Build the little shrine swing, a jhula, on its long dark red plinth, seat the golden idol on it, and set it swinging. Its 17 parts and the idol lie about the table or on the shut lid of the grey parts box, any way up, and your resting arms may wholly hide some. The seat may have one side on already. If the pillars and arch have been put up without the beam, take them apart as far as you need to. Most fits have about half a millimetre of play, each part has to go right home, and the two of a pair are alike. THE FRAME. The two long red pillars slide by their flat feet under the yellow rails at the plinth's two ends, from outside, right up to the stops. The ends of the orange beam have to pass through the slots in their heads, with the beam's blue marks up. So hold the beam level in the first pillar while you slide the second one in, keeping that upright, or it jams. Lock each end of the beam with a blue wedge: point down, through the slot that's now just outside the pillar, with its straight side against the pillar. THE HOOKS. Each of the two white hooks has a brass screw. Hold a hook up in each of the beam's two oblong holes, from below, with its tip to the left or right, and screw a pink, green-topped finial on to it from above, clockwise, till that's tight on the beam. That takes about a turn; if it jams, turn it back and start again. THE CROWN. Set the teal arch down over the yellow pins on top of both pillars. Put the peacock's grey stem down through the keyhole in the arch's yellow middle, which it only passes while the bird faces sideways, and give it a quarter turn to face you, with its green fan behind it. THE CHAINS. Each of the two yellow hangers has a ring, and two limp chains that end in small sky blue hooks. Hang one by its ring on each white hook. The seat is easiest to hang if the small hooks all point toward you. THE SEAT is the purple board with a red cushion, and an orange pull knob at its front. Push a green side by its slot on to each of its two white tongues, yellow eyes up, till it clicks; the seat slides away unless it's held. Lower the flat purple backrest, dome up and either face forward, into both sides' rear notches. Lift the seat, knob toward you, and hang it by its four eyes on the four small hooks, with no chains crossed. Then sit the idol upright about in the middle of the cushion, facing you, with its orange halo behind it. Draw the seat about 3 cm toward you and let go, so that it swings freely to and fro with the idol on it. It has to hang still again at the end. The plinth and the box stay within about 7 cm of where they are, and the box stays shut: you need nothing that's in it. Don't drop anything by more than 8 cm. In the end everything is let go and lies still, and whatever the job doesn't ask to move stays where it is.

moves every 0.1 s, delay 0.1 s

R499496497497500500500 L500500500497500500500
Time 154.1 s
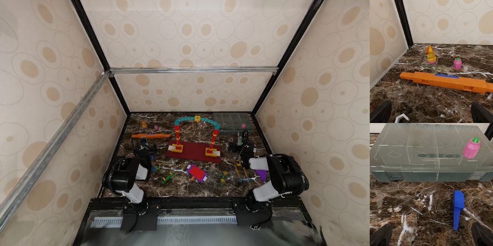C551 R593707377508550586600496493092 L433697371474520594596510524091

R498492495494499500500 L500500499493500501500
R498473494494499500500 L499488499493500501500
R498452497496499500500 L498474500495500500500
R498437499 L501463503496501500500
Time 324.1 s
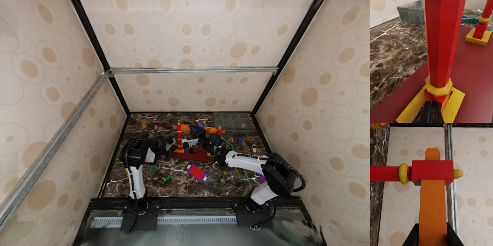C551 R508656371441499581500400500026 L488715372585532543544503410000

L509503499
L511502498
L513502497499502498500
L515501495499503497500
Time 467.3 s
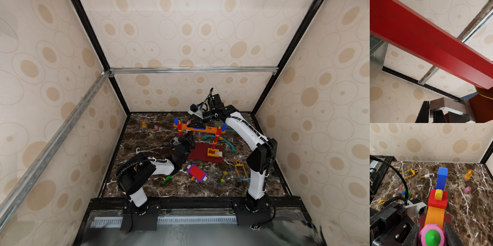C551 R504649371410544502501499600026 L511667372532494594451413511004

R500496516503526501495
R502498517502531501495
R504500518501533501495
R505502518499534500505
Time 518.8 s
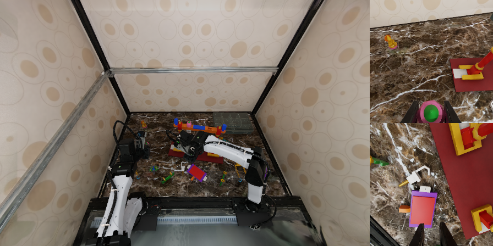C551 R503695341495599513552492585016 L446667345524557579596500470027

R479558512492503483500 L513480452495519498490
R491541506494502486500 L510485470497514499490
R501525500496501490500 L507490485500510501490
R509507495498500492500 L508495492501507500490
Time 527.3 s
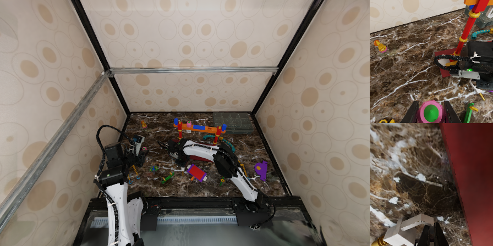C551 R500721343509599509553488584003 L447661337534557575591501458027

R488455512521517516498 L520501503488501482490
R482447518530524526498 L531498504482503474490
R483442518536529533498 L542490509479505466490
R482440517538532538498 L547480513479505461490
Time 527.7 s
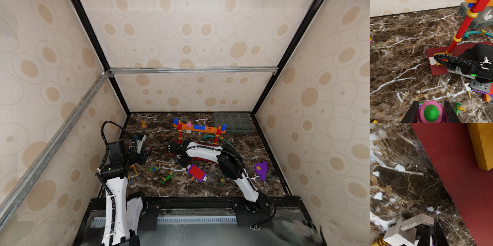C551 R503718344505597525568478570003 L453664340546561564588477459027

R488441513535534541498 L551476512478505458490
R492442512533535544498 L552474512478506457490
R499442510531535547498 L551479510475506457490
R503441508530534549498 L550483508474506457490
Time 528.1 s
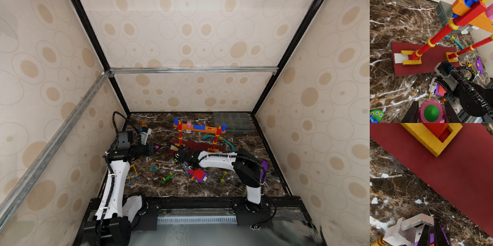C551 R509713343493586551590484539003 L468664345570554546570436469027

R508440506528533552498 L547483507475506459490
R511439504527532555498 L544484505476507461490
R513441504525531557498 L538485504478506466490
R514441504523530558498 L533484503481506470490
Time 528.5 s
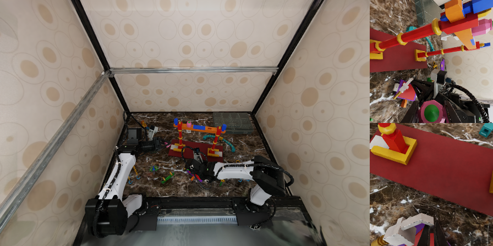C551 R521708339483566573598517508003 L482664348589534531538408490027

R504444515521529558498 L524480501486505477490
R496447524520529558498 L517476500491504482490
R487445531520527559498 L510480498495503489490
R484444532519526560498 L507489495496503493490
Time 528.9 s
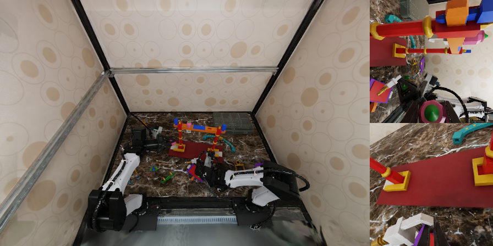C551 R524703342479549585585552491004 L486660350593523529524403498027

R488445531518525560498 L505495493496503496490
R493443529518525561498 L504497492497504497490
R500444525518524561498 L504496493498504498490
R505445522518523561498 L504496493499504498490
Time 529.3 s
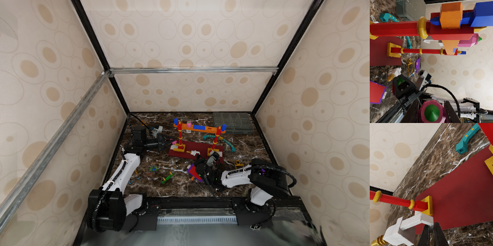C551 R522697350483529594550585484004 L486660350593522528522403501027

R511447519518521561498 L504496493499504498490
R515449516518520561498 L504497493499504498490
R520452513517519561498 L503497494499503498490
R523455510517518561498 L502498496
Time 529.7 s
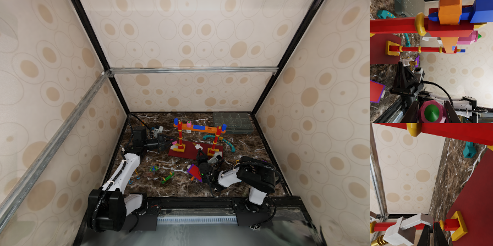C551 R527690355495509599497600491004 L487659349594520526521402501027

R523464508515516554498 L501498498
R523474507513514547498
R512474513512507538498
R501470519511502531498
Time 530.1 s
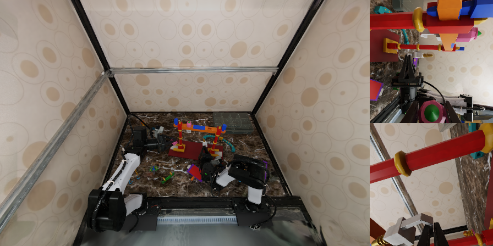C551 R533689358506501600464593502004 L487659348595520525520402501027

R495472524509499520498
R490475526507497512498
R493479520505497508498
R496482514505499506498
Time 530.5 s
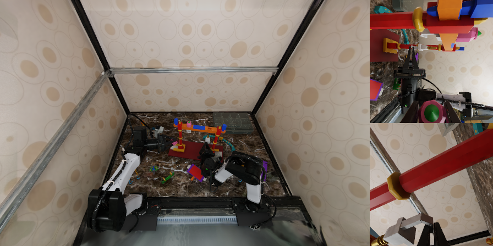C551 R536687365511498599454588507003 L487659348595520525520402502027

R494482507504498505498
R492481504505498505498
R491480503505497506498
R490480503505497506498
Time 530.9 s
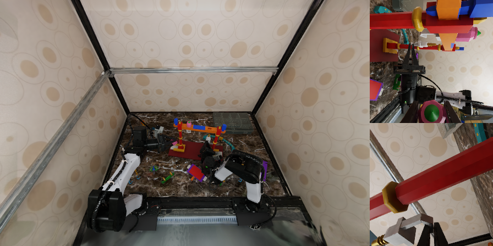C551 R536687366512499599454589507003 L487659348595520525520402501027

R490480503505497506498
R490480503505497506498
R492482502504497505498
R495485501504498504498
R498487500503499503498
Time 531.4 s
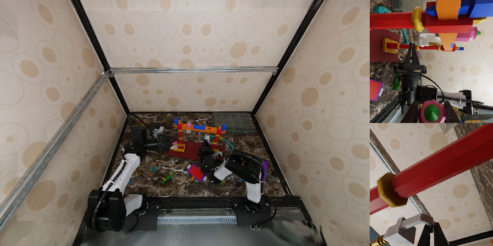C551 R534685367510497599451587508003 L487659348595520525520402501027

R499488500502499502498
R500491499
R500494499
hold
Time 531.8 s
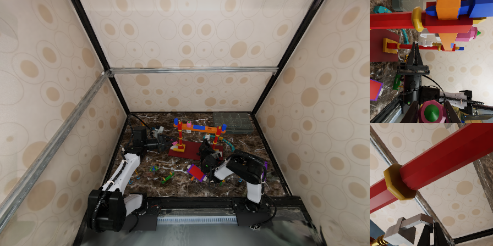C551 R534682367509495599449585509003 L487659348595520525520402501027

R500503500
R500503500
R501504499498501498498
R501505498496501497498
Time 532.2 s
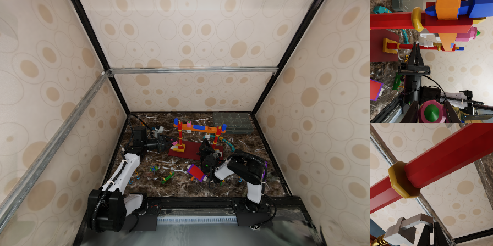C551 R534682367509495599450586509003 L487659348595520525520402501027

R501502497496502497498
R502497496496502498498
R503494497497502500498
R502493497498502501498
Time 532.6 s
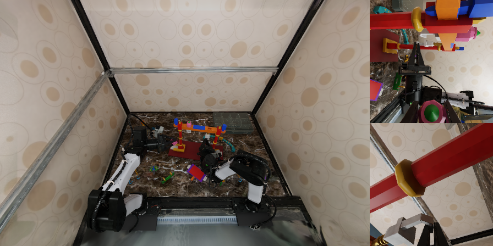C551 R534680367509497600452587507003 L487659348595520525520402501027

R502494498
R501495498499502502498
R501496499499502502498
R501497499500502503498
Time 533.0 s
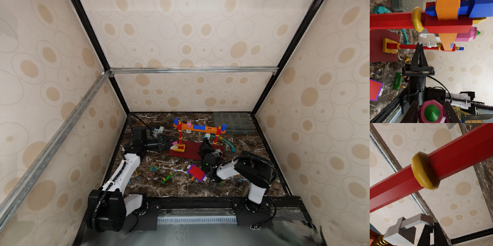C551 R534678366509498600453588506003 L487659348595520525520402501027

R501498499500502503498
R501499499500502503498
R501499499500502503498
R501499499500502503498
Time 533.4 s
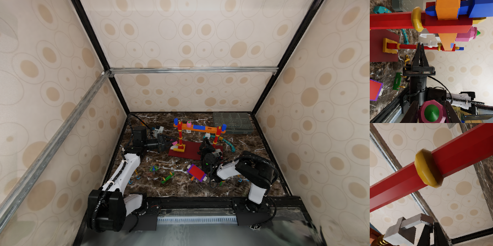C551 R534678366509498600452588506003 L487659348595520525520402501027

hold
hold
hold
hold
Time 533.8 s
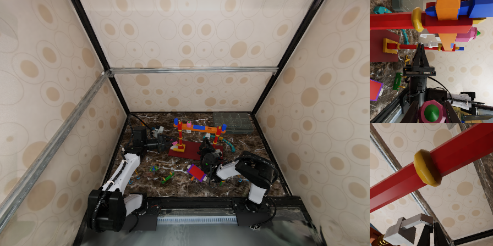C551 R534678366511498599450586507003 L487659348595520525520402501027

hold
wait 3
R500498500499500499498
R499496499
R499494499
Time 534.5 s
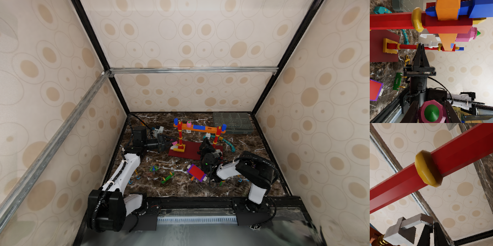C551 R534677366511498599450586507003 L487659348595520525520402501027

R499493499
R499494500
R500494500499500500498
R499494500
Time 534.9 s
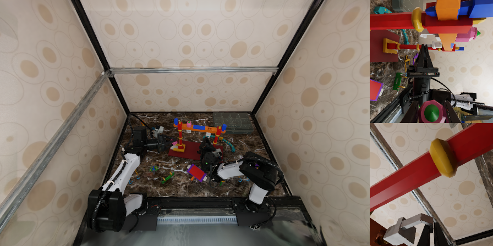C551 R534674366511498599450586507003 L487659348595520525520402501027

R500498500
hold
R499503500
R500503500
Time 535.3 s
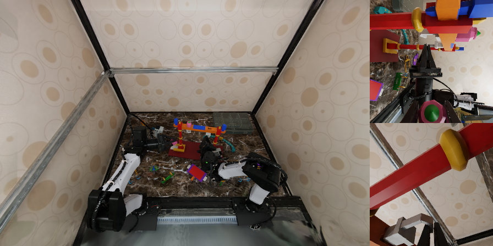C551 R534673366511499599450586507003 L487659348595520525520402501027

R500502500
hold
hold
R500500500
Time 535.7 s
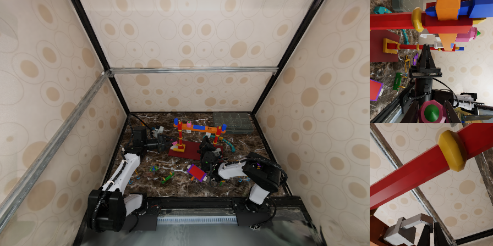C551 R534673366510499599450586506003 L487659348595520525520402501027

hold
R500497500
R500493500
R500490500
R500488499
R500489499
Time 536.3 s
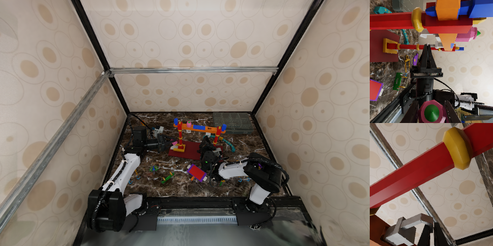C551 R534671366511499599450586506003 L487659348595520525520402501027

R500489499499499500498
R499489500
R500488500500499501498
R499490500
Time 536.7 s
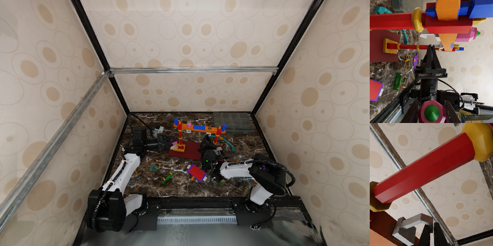C551 R534668365511500599450586506003 L487659348595520525520402501027

R499492500501500502498
R499493500
R499494500
R499494500502499502498
